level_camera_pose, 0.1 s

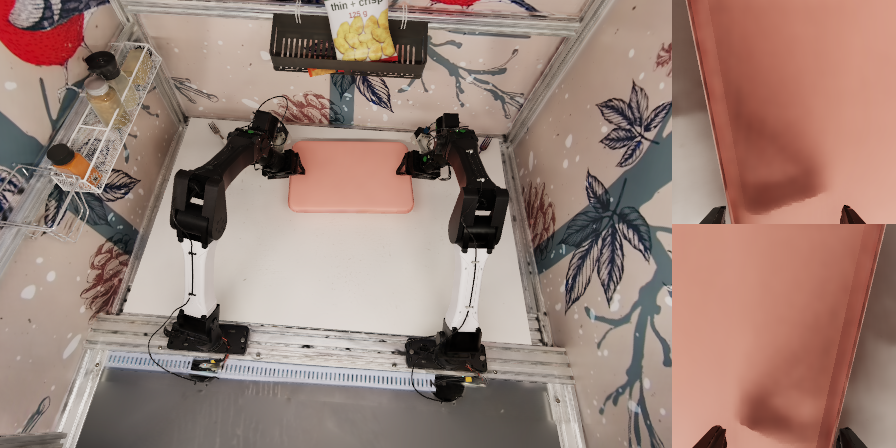R 231 904 650, -46 86 23, 89 44 12, 52. L -112 900 644, 47 86 21, 88 -45 -12, 52. Camera 983, 1 89 46, 100 -2 0
R558726412454586523589544512052 L472725411547586521588455488052

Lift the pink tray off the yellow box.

R551726410443580518582555517051 L479725409557580517582446481050
